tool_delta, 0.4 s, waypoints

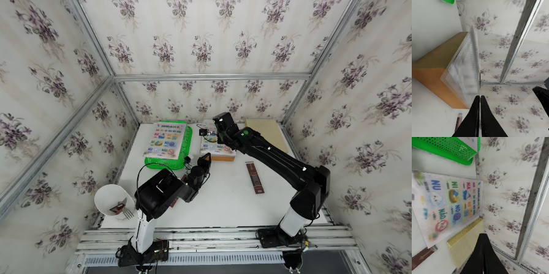R 78 517 493, -7 57 82, 3 -82 57, 2. L 15 675 444, 35 4 94, 3 -100 3, 1. Camera 786, 0 76 65, 100 0 0

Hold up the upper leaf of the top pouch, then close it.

R499500500500499500498 L500498508504498498499
